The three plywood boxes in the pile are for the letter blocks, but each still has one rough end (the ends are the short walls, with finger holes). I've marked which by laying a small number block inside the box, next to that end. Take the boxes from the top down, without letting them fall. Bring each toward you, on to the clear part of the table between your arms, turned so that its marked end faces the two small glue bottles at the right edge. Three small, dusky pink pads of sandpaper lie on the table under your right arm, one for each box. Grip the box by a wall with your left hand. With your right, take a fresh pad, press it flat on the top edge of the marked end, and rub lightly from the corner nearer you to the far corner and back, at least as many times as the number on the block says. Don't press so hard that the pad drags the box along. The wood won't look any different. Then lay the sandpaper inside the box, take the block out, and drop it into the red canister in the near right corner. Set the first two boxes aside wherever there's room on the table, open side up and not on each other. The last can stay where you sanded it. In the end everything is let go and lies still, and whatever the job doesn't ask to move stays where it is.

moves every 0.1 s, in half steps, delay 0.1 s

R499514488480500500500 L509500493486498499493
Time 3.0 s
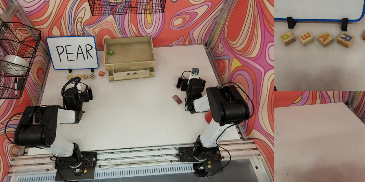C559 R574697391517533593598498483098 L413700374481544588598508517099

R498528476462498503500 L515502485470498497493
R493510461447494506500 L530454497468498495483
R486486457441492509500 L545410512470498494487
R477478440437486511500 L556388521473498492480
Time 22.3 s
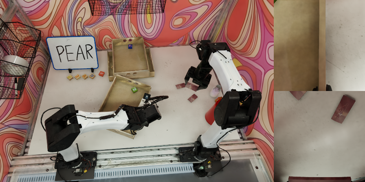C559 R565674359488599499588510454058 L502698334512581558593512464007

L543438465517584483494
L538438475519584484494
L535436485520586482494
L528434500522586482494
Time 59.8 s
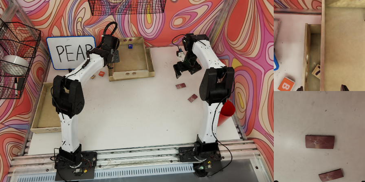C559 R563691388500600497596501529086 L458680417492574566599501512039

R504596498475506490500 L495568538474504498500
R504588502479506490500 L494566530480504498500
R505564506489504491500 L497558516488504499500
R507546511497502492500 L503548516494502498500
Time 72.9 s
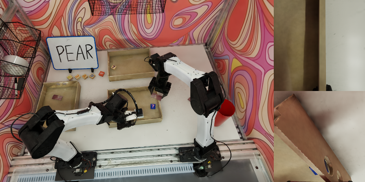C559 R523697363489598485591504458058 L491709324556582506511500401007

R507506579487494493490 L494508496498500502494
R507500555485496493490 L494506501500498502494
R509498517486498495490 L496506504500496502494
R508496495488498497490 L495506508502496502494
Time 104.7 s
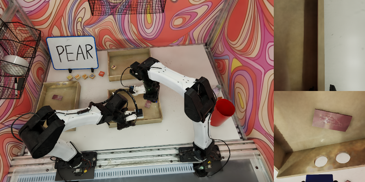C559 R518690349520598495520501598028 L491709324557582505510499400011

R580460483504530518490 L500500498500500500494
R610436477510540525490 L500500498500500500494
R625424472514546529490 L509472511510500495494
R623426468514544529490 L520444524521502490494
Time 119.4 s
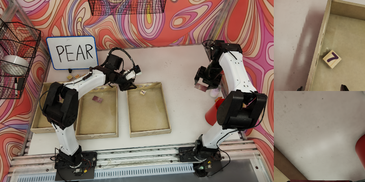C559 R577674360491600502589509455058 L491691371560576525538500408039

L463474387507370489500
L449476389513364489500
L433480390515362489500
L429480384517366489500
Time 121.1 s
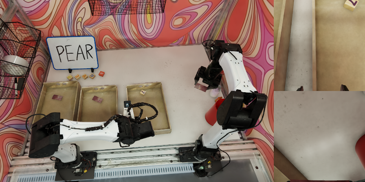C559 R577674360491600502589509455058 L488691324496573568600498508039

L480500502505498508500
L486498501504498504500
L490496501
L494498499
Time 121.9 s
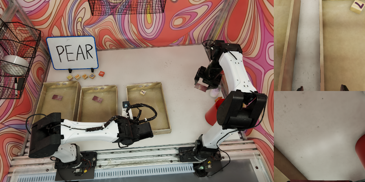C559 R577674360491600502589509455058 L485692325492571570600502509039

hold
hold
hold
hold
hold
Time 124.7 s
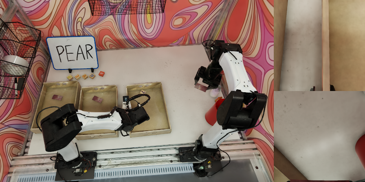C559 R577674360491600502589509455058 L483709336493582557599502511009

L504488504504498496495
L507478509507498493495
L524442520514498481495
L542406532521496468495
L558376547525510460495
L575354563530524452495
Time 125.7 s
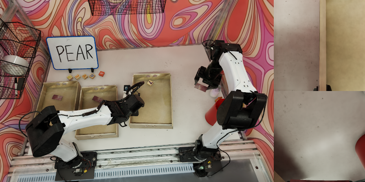C559 R577674360491600502589509455058 L489695347515577561599488490006

L590428572523590486495
L600430573525592484495
L602434571523592484495
L597436562521594484495
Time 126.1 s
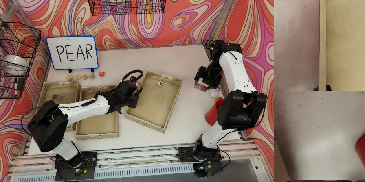C559 R577674360491600502589509455058 L494695357535578552588491454006

L588440554519594484495
L579446545515592485495
L566456532511592487495
R500500500500504500490 L556464521505590488495
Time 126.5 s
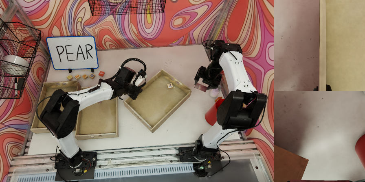C559 R577674360491600502589509455058 L501694367552578536564493423006

R479506492494504499490 L547476514503588490495
R459512485490506501490 L540486507499584490495
R426524472482504502490 L536498507501574492495
R403534460476502502490 L532508505503564492495
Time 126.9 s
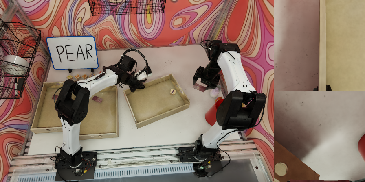C559 R573675359491600500588508454058 L505696374559580515532495405006

R396538453474502502490 L526516502505546492495
R396536453474502502490 L522522504507532493495
R420532447478504502490 L516526501506518495495
R439528441482504500490 L514526503506510495495
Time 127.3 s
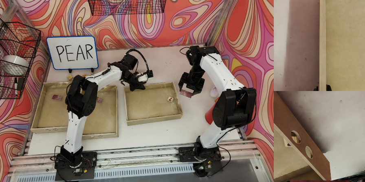C559 R557680353491599488591503458058 L505705376557582504512497401006

R467522433488506501490 L512518503506506495507
R487512437496506502490 L508516499504504496500
R496498451504504502490 L508508497500502496514
R499492466506504502490 L509506493
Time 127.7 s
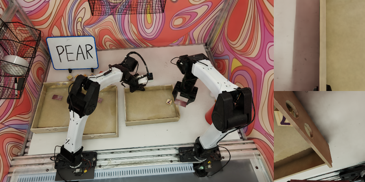C559 R552685342492597479591498458058 L505709377556583506509500400008

R495494484506502502490 L509502493
R495498490 L509502493496500496491
R494496496 L509502493496500496491
R496496496 L509500493496500496495
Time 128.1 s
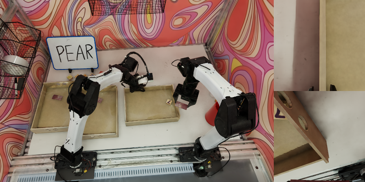C559 R552685339492598480591498458058 L505709377556583506509501400013

R496494496 L508500495
R496494496 L508498495
R496494496 L506498497
R498496498 L504498496
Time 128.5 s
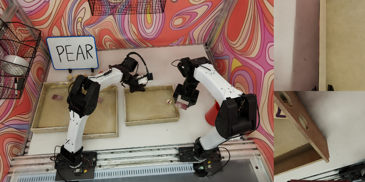C559 R552685339492598481590500457058 L506709377557582505510500400010

L502498498
L502500498
hold
hold
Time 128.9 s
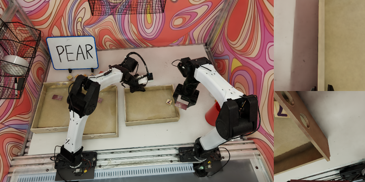C559 R551684339491598482590500457058 L506709377558582505510499400010

R498514502502500500490 L500502500500502500490
R496526504504500500490 L498502500500502500490
R494542496 L498502500500502500495
R495550490506500502490 L498502498500502500495
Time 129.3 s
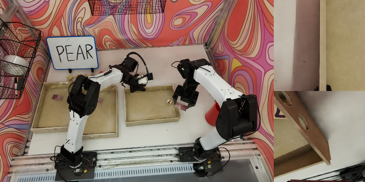C559 R551687338491598481590500457058 L506709377558581505509499400006

R496550482 L498502498500502502495
R498544478506500502490
R496532482504500500490
R498524482
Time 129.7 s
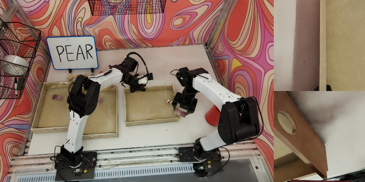C559 R551695333491598480590500457058 L506709377558581505509499400006

R497516490 L498502498
R501510492 L498502496
R499502514508500501490 L499506490496504502495
R498500528510498501490 L497512484494504503495
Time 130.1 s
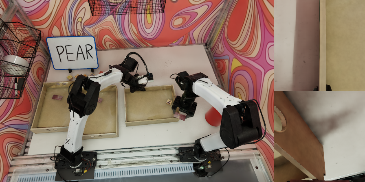C559 R551698330491598481590500457058 L506709377558581505509500400006

R495500564510498501490 L499510484494504501495
R492500600510496501490 L499510486496504502495
R486500639508496501490 L499510486496504502495
R489502656506496501490 L499510486496504502495
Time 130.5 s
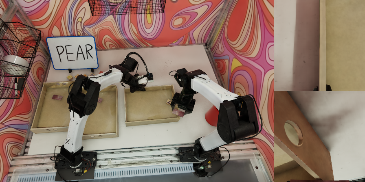C559 R550698338490598483590501457058 L506709377558581505509500400006

R493502658502496498490 L499510486496504502495
R495502654498496498490 L499510486496504502495
R496504638494496498490 L499508490
R500504614488496495490 L497508492496502502495
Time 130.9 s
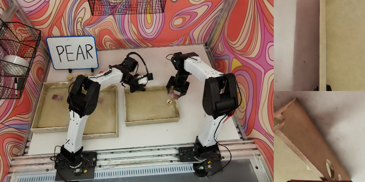C559 R546698364489598485590504457058 L506709377558581505509500400006

R503500579486496495490 L496508498498498502495
R505496555484498495490 L494508501
R511492513484498497490 L493506507498494504495
R513490487486498497490 L491506511500492504495
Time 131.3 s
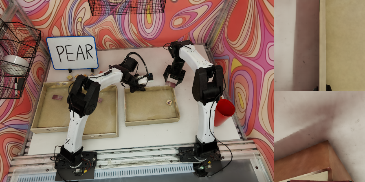C559 R544697380489598484590503457058 L506709377558581505508500400006

R517498443488498497490 L491506513500492504495
R517504419492498497490 L491506513500492504495
R518502381 L491506513500492504495
R520498363500500498490 L491506513500490504495
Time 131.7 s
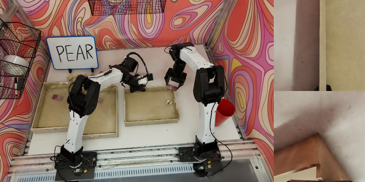C559 R546698372490597479590500457058 L506709376558581504507500400006

R517504347 L493506513500490504495
R512504358504502500490 L493506511500490504495
R510502376506502501490 L495506510500492502495
R512506381502502498490 L496506506498492504495
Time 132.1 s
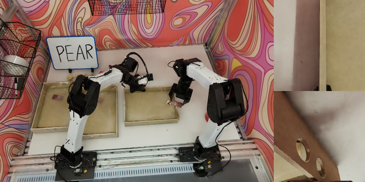C559 R550698345491597477590498457058 L506709376558581504506500400006

R507502422510500501490 L496508500498496502495
R505500444510500501490 L498508496496498502495
R503500486510500499490 L501508492
R498500524512498499490 L501508488496502502495
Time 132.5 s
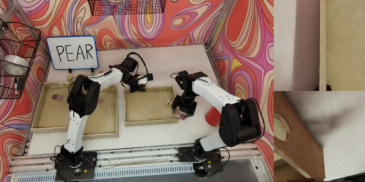C559 R551697330491598481591500458058 L506709376558581504507500400006

R494502566510498499490 L503508486
R494502596508498499490 L501508488
R491502634506498499490 L501508490
R493504654 L499508490
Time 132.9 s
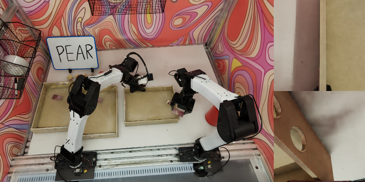C559 R549698338490598483590502457058 L506709376558581504507500400006

R495502658500496498490 L499508490
R497504654496496496490 L499508492
R498504638494496496490 L499508494
R502504617490496495490 L498508496496498502495
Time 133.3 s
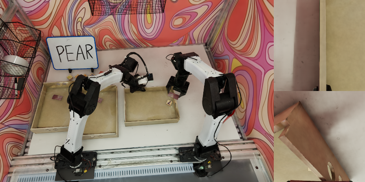C559 R546698364489598485590503457058 L506709376558581504507500400006

R505500583488496495490 L496508500498496502495
R507496559486496495490 L496506504
R511492511484498495490 L493506509500494502495
R513490485484498495490 L491506513500492502495
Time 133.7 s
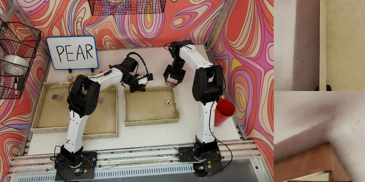C559 R544697381489598484590504457058 L506709376558581504507500400006

R517498441488498495490 L493506511500492502495
R517502419492498497490 L493506511500492504495
R520504381 L493506509500492504495
R522498363 L493506511500492504495
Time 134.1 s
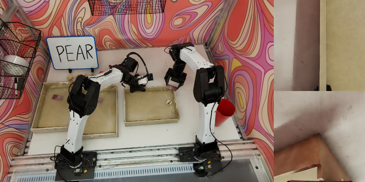C559 R546698372490597479590500457058 L506709376558581504507500400006

R519504347498500498490 L493506509500492504495
R512504362 L493506509500492504495
R510504378512502499490 L493506507500494502495
R511504391516502499490 L496506506498494502495
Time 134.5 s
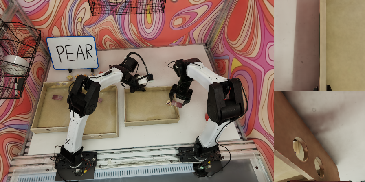C559 R550698345491597477590498457058 L506709376558581504507500400006

R509502420514502499490 L498502502498496500495
R506498450512502499490 L502498498498498500495
R504498482512502499490 L502500500
R502500494510500499490
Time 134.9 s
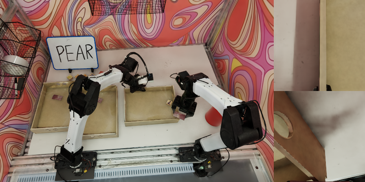C559 R551697330490598483590502457058 L506709376558581504507500400006

R504500500508500499490
R504500504506500497490
R504502504
R504502504
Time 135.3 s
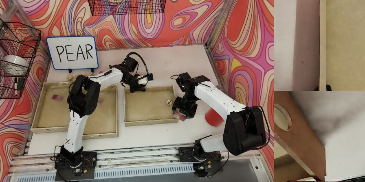C559 R550697329489598487590505457058 L506709376558581504508500400006

R506502504
R506502504
R506500504
R504500502
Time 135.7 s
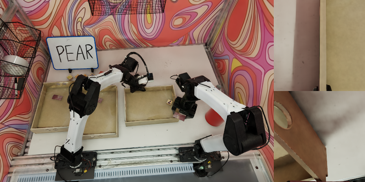C559 R550697330489599487590504457058 L506709376558581504508499400006

hold
hold
hold
hold
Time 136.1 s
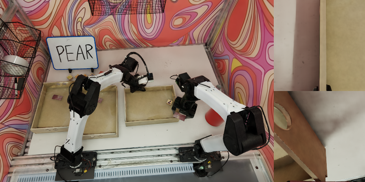C559 R551697330490599488590504457058 L506709376558581504509499400006

R500502524498498500490 L499506492498504500495
R500502548494496499490 L499512484496506502495
R494502600494496499490 L499512484496506502495
R488502645 L501510484496506500495
R482504689508496505490 L499510486496506500495
R482504693506496504490 L499510486496506500495
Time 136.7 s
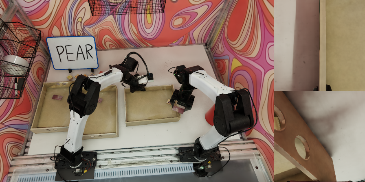C559 R550698344492598482590499457058 L506709377558581505509499400006

R484504669496496504490 L497510488496504502495
R488504643490496501490 L497510490
R491500604488496501490 L495510494498502502495
R496496568484498501490 L494508499498500502495
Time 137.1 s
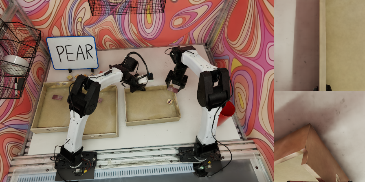C559 R547698374492598485590501457058 L506709377558581505510499400006

R500492520484498501490 L492508503500498502495
R503490486484500503490 L492508505
R507498436486500503490 L494508505
R507502412490500503490 L494506505502498502495
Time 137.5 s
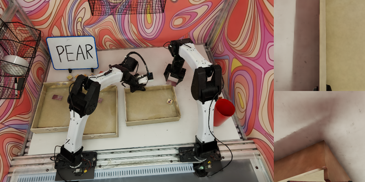C559 R546697380492598482591499458058 L506709377558581505510499400006

R510502376494500503490 L494508505
R512498353494502503490 L492508505
R509504344496502504490 L492508503
R502502352501502506490 L492508503
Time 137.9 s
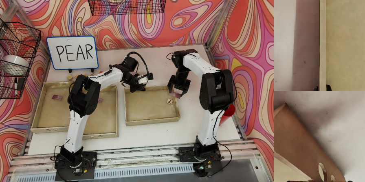C559 R550698359493597477591496458058 L506709377558581504509499400006

R504504362501502506490 L494508501
R503504374501504506490 L494508499498498502495
R500502410503502506490 L495510494498500502495
R498500434504502504490 L497510490496502502495
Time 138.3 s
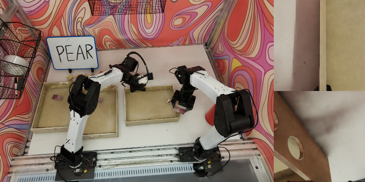C559 R552698337493598481591498458058 L506709377558581504508499400006

R492500479506500504490 L499510486
R489500513507500507490 L502510482496504502495
R487502559505500506490 L500510482496506500495
R486502589504500504490 L497510484496504500495
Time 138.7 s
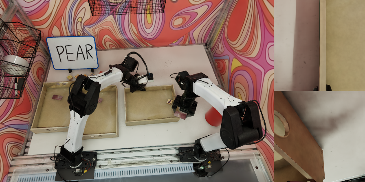C559 R552698332493598484591500459058 L506709377558581504508499400006

R481502627 L499510484496504500495
R481504649502498504490 L499510484496504502495
R483502659 L497510484496504502495
R485504651496498504490 L497510484496504502495
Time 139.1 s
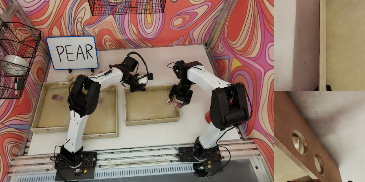C559 R549698351492598485591500458058 L506709377558581504509499400006

R489504634494498503490 L497510486
R490504616490498501490 L497510490496502502495
R493500578486498501490 L495510494498500502495
R497496554484498501490 L494508499
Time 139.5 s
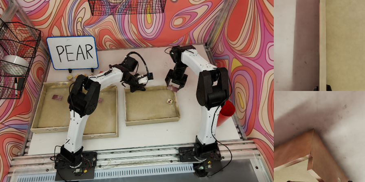C559 R546698375492599486590502457058 L506709377558581505509499400006

R501492508482498500490 L492508503500496502495
R506490480482498502490 L489508507
R507498438484500503490 L489508507500494502495
R507504414490500503490 L489506509500494502495
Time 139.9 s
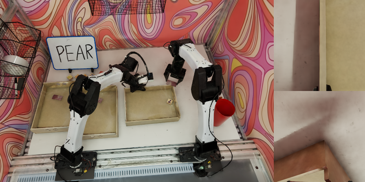C559 R546697380492598483591499458058 L506709377558581505509499400006

R510504376494500503490 L492506505
R510496356498502506490 L491508507500494502495
R510504338494502503490 L494506505
R502504352501502506490 L494508505
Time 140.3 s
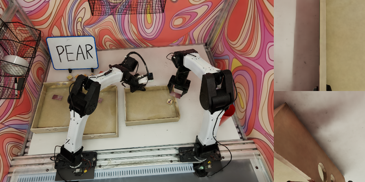C559 R550698358494597477591496458058 L506709377558581504508499400006

R501502368503502506490 L494508503500496502495
R502504378501502506490 L494508501
R499502414503502506490 L496508498498498502495
R495500441507502507490 L497508492496500502495
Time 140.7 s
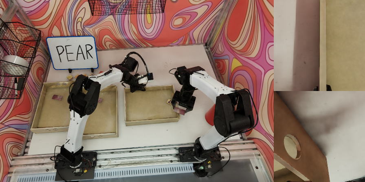C559 R552698336494598480591497459058 L506709377558581504508500400006

R491498483507502507490 L497508490
R489500517509500507490 L497510486496502502495
R485502561507500507490 L497510486494502501495
R484502591506500504490 L497510484494504501495
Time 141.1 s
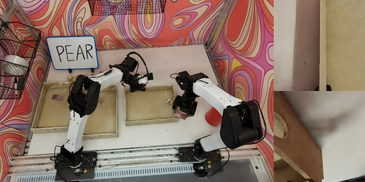C559 R552698332493598484591500459058 L506709377558581504508500400006

R481502627502498504490 L497510484494504501495
R484502645 L497510484494504501495
R485502653498498504490 L497510484494504501495
R486502647494498503490 L497510486
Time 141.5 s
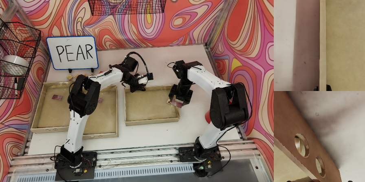C559 R549698351492599485591501458058 L506709377558581504508500400006

R487504631492498501490 L497510488496502502495
R491504610488498501490 L497510490
R496500574484498501490 L494508496496498502495
R498496552482498500490 L492508499498496502495
